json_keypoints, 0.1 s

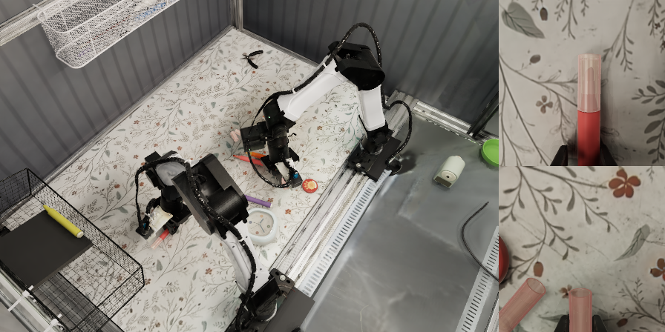R 166 -39 14, -30 16 -94, 50 86 -1, 14. L 336 283 17, -3 35 -94, 100 0 -3, 24. Camera -95 497 998, 32 -44 -84, -81 -59 0
{"right": {"points": [202.5, -58.8, 126.9, 157.6, -53.6, 14.4, 174.6, -24.5, 14.0]}, "left": {"points": [339.4, 240.8, 129.2, 357.9, 282.8, 16.1, 313.9, 282.8, 17.5]}}

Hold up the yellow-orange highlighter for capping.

{"right": {"points": [203.1, -63.6, 168.8, 163.5, -50.7, 55.8, 173.7, -33.5, 56.0]}, "left": {"points": [339.9, 235.4, 180.1, 361.3, 276.7, 67.2, 316.4, 277.9, 68.0]}}
